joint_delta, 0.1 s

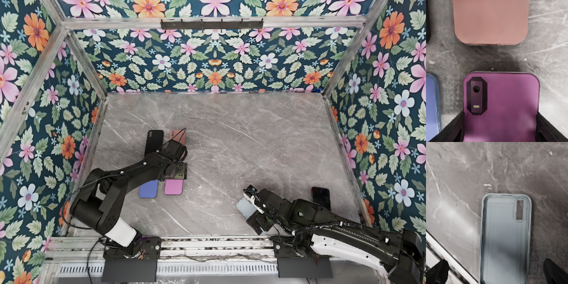R joints 60 45 25 -45 5 15, 108 -149 73, 28 33 -90, 69 -72 -5, 95. L joints -28 92 47 -27 -7 -26, 291 172 31, 32 -3 -95, -3 -100 2, 72. Camera -121 10 970, 51 0 -86, -1 -100 -1

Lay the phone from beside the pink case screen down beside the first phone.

R511517483467519525501 L502527491513492494483
